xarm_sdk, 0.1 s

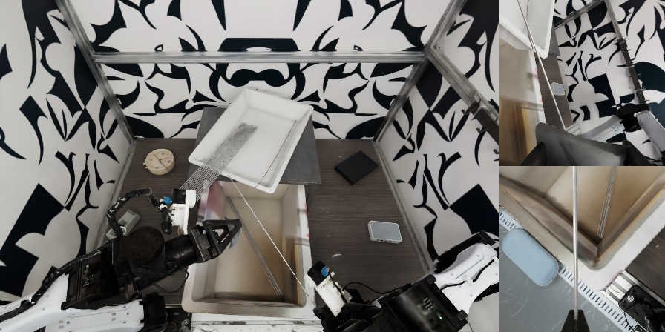R -12 -114 261, 27 41 -87, 62 -77 -17, 2. L 124 82 391, 55 -81 -22, -25 -41 88, 61. Camera -106 48 903, 61 -1 -79, 0 -100 1
right.set_servo_cartesian([-11.6, -113.9, 260.8, -168.9, -27.3, 33.5])
right.set_gripper_position(16)
left.set_servo_cartesian([124.4, 81.7, 391.1, 104.1, -25.4, 28.0])
left.set_gripper_position(569)

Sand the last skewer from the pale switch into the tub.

right.set_servo_cartesian([-38.4, -123.4, 239.2, -170.0, -17.4, 33.1])
right.set_gripper_position(0)
left.set_servo_cartesian([124.3, 93.5, 408.6, 101.3, -25.1, 30.2])
left.set_gripper_position(532)
